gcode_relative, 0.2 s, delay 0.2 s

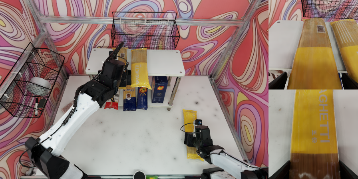R 244 -298 14, 63 -8 -78, -13 -99 -1, 77. L 409 127 367, 88 -3 -47, -2 -100 2, 93. Camera -115 51 891, 63 -1 -78, 0 -100 1

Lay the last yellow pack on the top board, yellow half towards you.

T1 G91 G1 X-5.9 Y9.8 Z36.7 A0.1 B-0.9 C2.7 S58.2
T2 G91 G1 X-42.8 Y0.9 Z16.1 A-0.1 B0.6 C-4.9 S93.6
